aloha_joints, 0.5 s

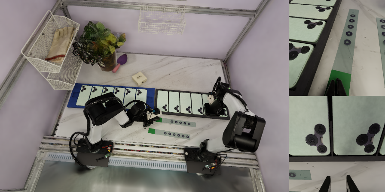R joints -13 85 53 -58 1 -11, 228 -352 60, -1 0 -100, -1 -100 0, 21. L joints -50 110 28 50 25 16, 196 -46 14, 16 -86 -48, -98 -18 -2, 2. Camera -158 34 919, 49 1 -87, 7 -100 2
[-0.878, 1.923, 0.487, 0.872, 0.441, 0.285, 0.02, -0.221, 1.477, 0.920, -1.018, 0.013, -0.198, 0.22]

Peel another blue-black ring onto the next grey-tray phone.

[-0.880, 1.923, 0.486, 0.835, 0.430, 0.286, 0.02, 0.026, 1.348, 0.838, -1.051, 0.010, 0.105, 0.21]
